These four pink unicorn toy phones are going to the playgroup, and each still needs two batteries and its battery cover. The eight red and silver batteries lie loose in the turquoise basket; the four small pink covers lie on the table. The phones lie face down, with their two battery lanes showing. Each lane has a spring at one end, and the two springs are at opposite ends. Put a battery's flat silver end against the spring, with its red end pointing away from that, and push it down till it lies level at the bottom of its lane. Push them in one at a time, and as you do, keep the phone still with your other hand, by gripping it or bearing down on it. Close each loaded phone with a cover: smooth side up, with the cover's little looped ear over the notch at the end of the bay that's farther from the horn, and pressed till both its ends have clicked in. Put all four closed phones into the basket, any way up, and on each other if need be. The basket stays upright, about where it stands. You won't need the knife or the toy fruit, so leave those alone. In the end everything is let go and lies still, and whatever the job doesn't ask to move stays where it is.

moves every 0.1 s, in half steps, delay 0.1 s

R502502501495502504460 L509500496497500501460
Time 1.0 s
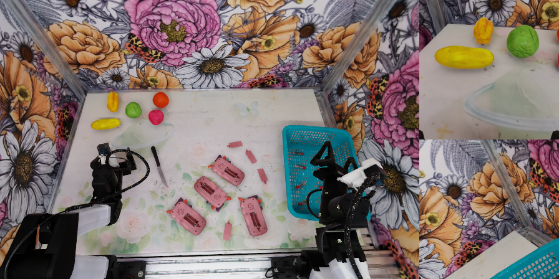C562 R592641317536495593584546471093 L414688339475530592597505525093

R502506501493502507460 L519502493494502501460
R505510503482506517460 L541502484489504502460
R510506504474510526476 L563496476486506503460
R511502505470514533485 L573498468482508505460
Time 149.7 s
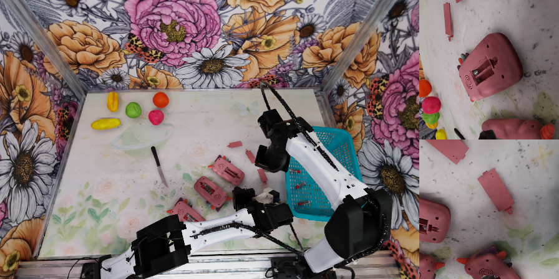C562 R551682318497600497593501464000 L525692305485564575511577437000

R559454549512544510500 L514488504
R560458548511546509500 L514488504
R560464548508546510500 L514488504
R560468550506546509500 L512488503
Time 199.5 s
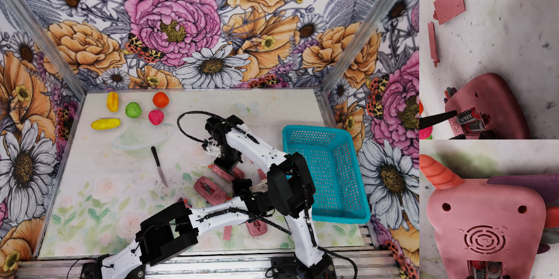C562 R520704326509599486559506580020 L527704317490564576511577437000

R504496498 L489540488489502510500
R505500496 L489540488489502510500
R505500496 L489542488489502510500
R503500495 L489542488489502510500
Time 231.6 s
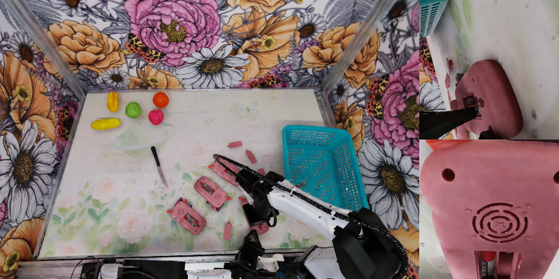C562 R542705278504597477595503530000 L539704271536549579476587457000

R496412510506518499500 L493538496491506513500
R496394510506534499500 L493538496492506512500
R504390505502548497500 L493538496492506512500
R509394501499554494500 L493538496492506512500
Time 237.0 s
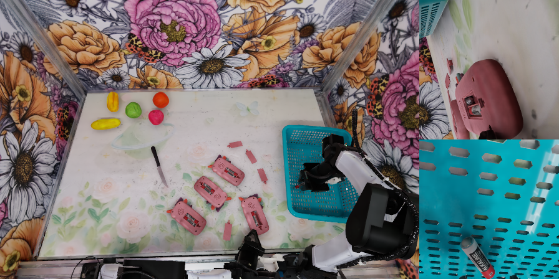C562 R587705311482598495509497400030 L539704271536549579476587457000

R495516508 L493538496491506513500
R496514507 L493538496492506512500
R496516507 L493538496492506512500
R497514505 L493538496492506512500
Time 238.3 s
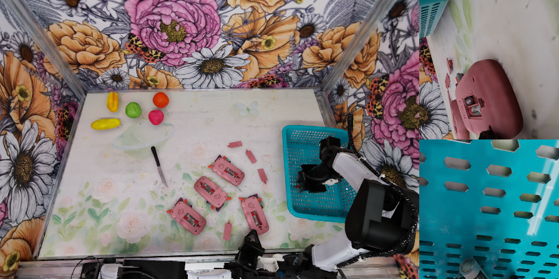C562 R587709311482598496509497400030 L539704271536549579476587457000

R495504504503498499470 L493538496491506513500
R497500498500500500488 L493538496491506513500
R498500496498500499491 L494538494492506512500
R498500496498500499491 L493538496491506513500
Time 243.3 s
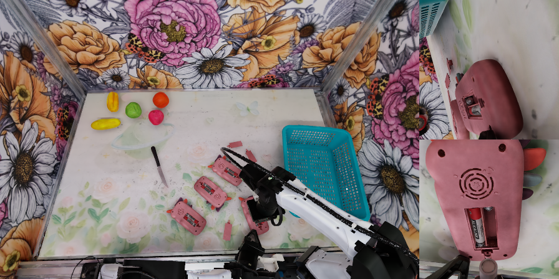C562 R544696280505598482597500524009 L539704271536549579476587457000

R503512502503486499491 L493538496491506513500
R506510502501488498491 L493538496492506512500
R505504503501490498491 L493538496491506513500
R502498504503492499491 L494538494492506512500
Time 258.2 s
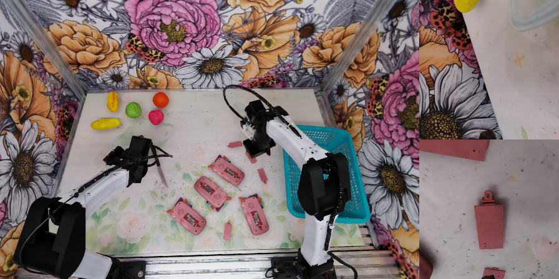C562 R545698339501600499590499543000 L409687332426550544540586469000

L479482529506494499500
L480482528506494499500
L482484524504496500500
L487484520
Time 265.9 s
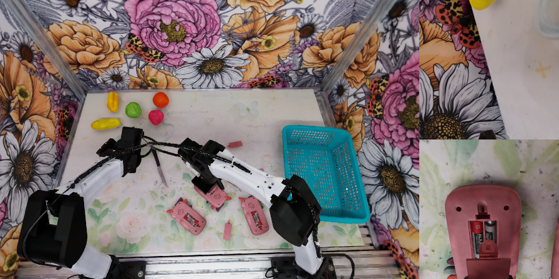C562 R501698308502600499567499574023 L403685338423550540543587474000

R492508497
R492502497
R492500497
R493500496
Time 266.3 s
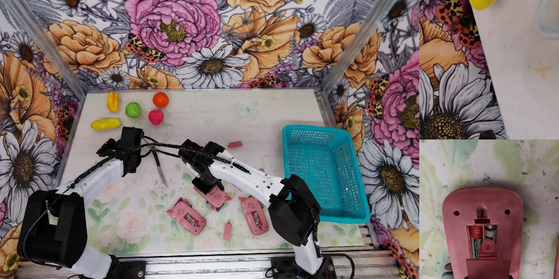C562 R501699308502600500567499574023 L403685338423550540543587474000

R495500497
R495500497
R497500498
hold
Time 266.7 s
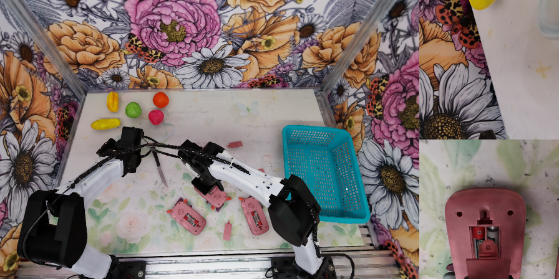C562 R500699307502600500567499575023 L403685338423550540543587474000

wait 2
R497506501
R494512501
R496516500500498500490
R497520498
R499520497
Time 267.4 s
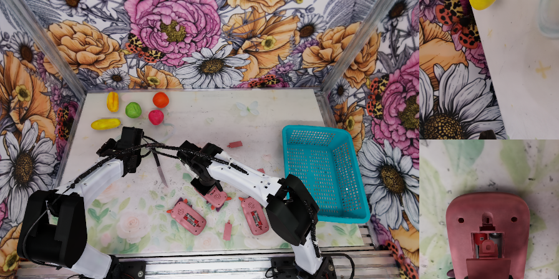C562 R500700307502600500566499575023 L403685338423550540543587474000

R498518499
R498516499
R500514500
R500510500
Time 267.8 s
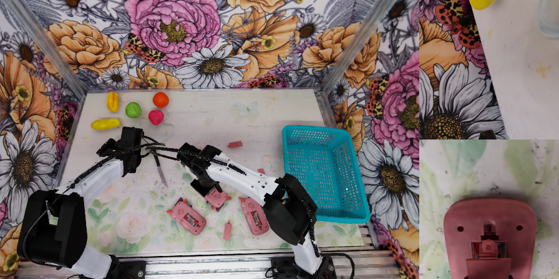C562 R499703307502600500566499575023 L403685338423550540543587474000

R500506500
hold
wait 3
R500502500500500500514
R500502500500500500512
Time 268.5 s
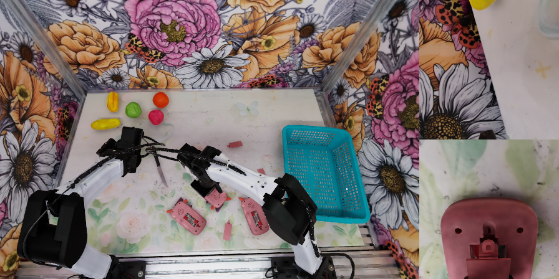C562 R500704307502600499566499575024 L403685338423550540543587474000

R500500500500500500511
hold
hold
hold
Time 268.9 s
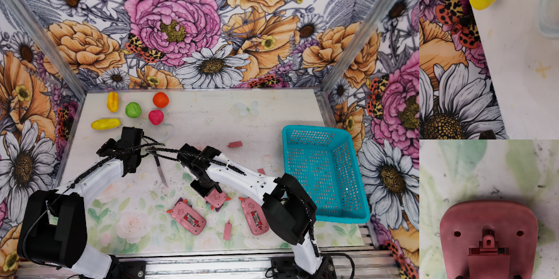C562 R499704307501600500566499575035 L403685338423550540543587474000

R502492501
R501484503
R500476504501498498500
R496470507
R494472510
R493478507
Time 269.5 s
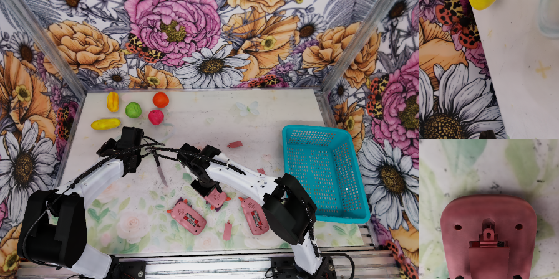C562 R499703307502600499566499575035 L403685338423550540543587474000

R497484505
R497486505
R494486506
R494486506
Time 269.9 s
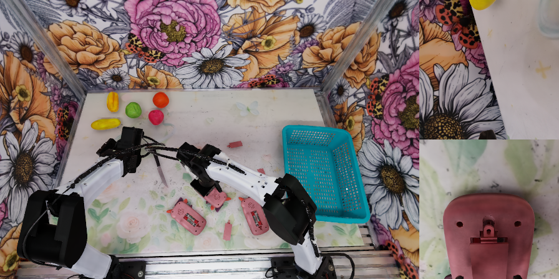C562 R499702307503600499566499575035 L403685338423550540543587474000

R494488506
R498494503
hold
hold
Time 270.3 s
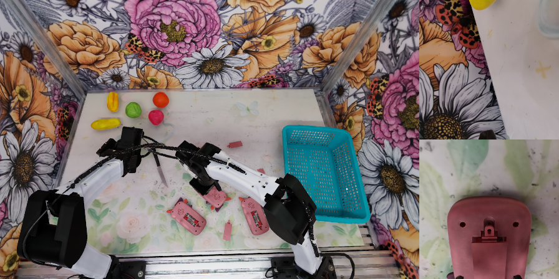C562 R499700308502600500565499576035 L403685338423550540543587474000

hold
hold
R501502503500500500472
R501506506500500500472
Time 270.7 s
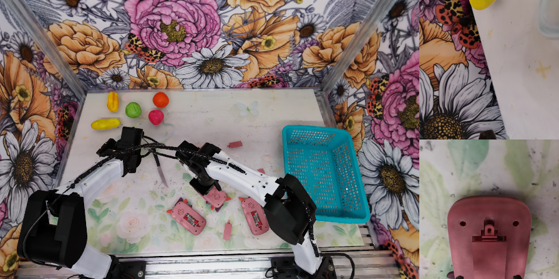C562 R499700308502600499565499576021 L403685338423550540543587474000

R501508506500500500486
R502510504
R501512506
R501516506
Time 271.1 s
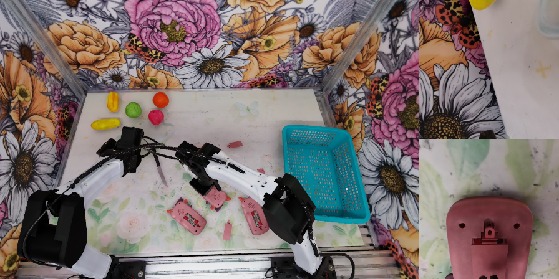C562 R499701308502600499565499576003 L403685338423550540543587474000

R502520504
R503522502
R504526500
R508530498
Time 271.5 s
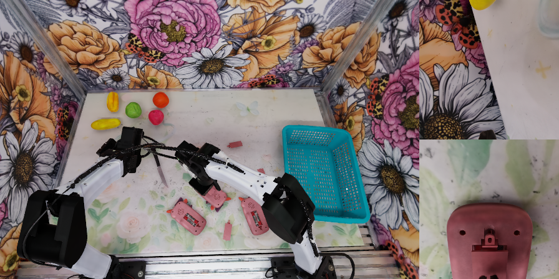C562 R498702308501600500565499576003 L403685338423550540543587474000

R512534496
R516534494496502495500
R516532494496502495500
R518534490494502494500
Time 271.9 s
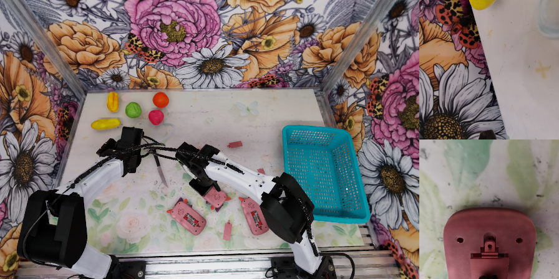C562 R498704308501600500565499576003 L403685338423550540543587474000

R520540487493502493500
R523542486492502490500
R524542485490502489500
R524538485492502490500
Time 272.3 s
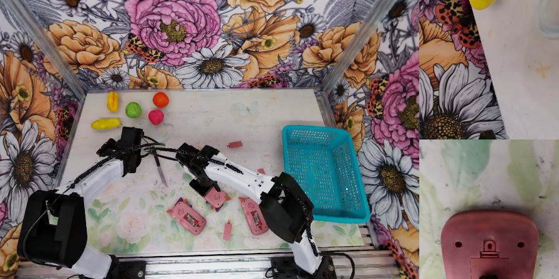C562 R498705308501600500565499576003 L403685338423550540543587474000

R524538485492502490500
R524538485492502490500
R526538486492502490500
R526538486492502490500
R526538486492502490500
R524538485492502490500
R524538485492502490500
R512504493496500495540
R500468500501500498540
R502458501501500498540
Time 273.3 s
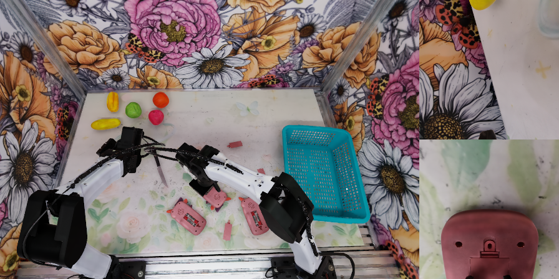C562 R498704308502600499565499576042 L403685338423550540543587474000

R498450503502500501540
R508466495511500512534
R516478489519502522515
R518480487530502535500
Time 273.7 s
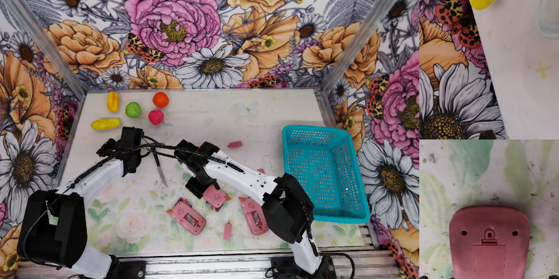C562 R500702307501600501565499576085 L403685338423550540543587474000

R502468501539502546500
R482472517535502541500
R472482525526502531500
R471502527518502521500
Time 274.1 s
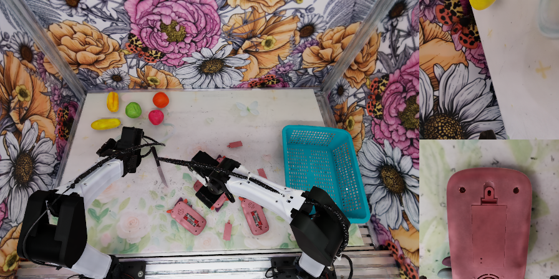C562 R502700305487598513565499576085 L403685338423550540543587474000

R482518517510502514500
R492526509506502509500
R493520507506502506500
R496522507506502506500
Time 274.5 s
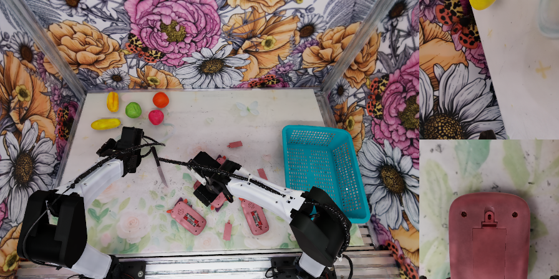C562 R500702306483597516565499576085 L403685338423550540543587474000

R498526503504502505500
R499528502
R498528503
R498522503
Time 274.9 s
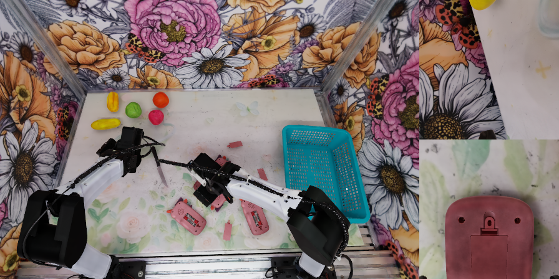C562 R500705307482597516565499576085 L403685338423550540543587474000

R498520503
R499520502
R499516502
R502514501
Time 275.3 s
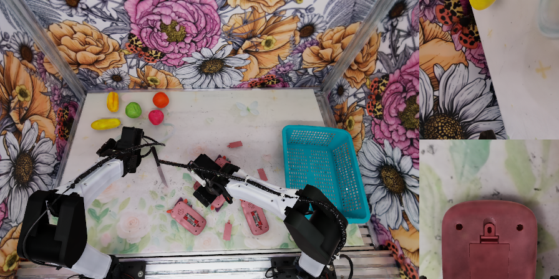C562 R500706307482597516565499576085 L403685338423550540543587474000

R502512501
R502510501
R502510501
R502510501
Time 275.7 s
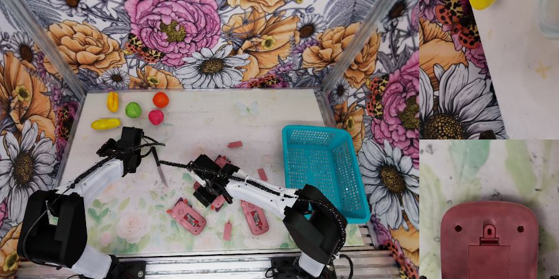C562 R500707307482597517565499576085 L403685338423550540543587474000

R502508501
hold
hold
R498496503
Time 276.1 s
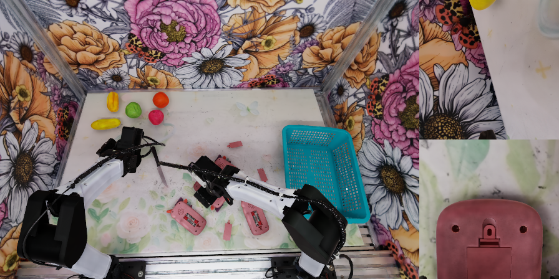C562 R500708307481597517565499576085 L403685338423550540543587474000

hold
hold
hold
R500498500500500500460
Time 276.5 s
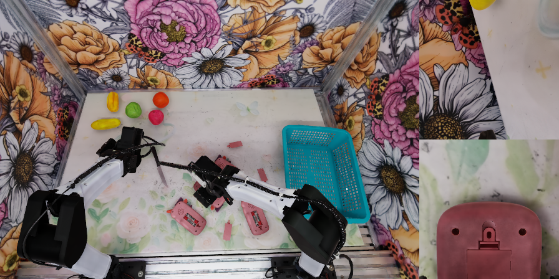C562 R500708307481597517565499576085 L403685338423550540543587474000

R500498500500500500460
R500498500500500500460
R500498500500500500460
R500498500500500500460
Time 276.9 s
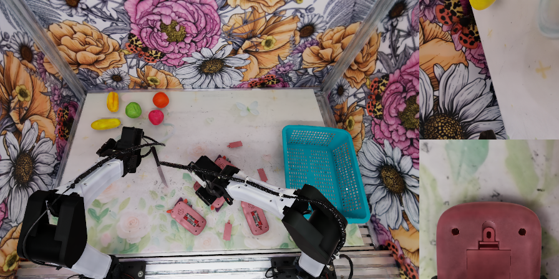C562 R500708307481597517565499576067 L403685338423550540543587474000

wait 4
R500484500
R500468500
R500424500
R499380502
R505344508502506504490
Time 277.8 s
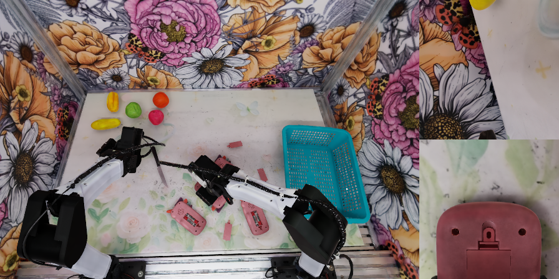C562 R501706306483597515565499576067 L403685338423550540543587474000

R516330508504510505490
R549366505501522503490
R578408505497534498490
R568452501494528494490
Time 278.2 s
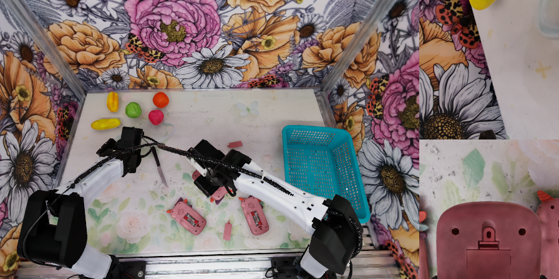C562 R502684309480596519569500572067 L403685338423550540543587474000

R569468506496532495490
R569472511498536499490
R582468517499544502490
R595470518499548502490
